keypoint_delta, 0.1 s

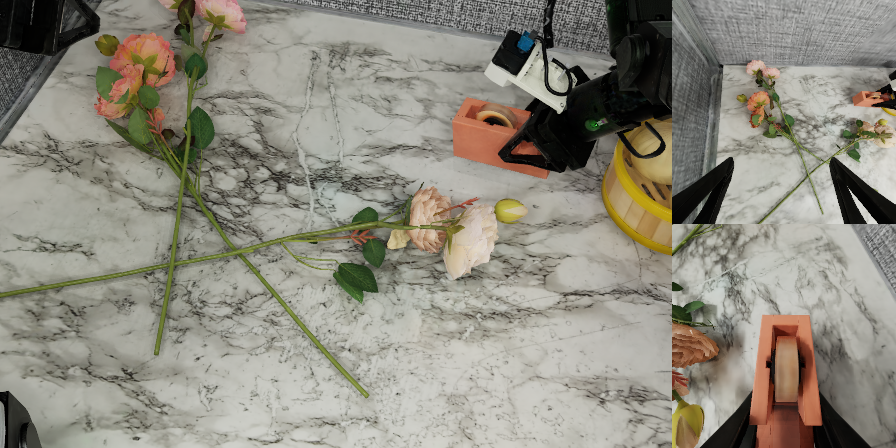R 206 650 603, -57 76 31, 47 -1 88, 43. L -268 456 578, 39 70 61, 90 -15 -40, 93. Camera 711, 0 80 60, 100 0 0

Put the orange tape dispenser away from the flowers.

R499514508491474531448476456 L500500500
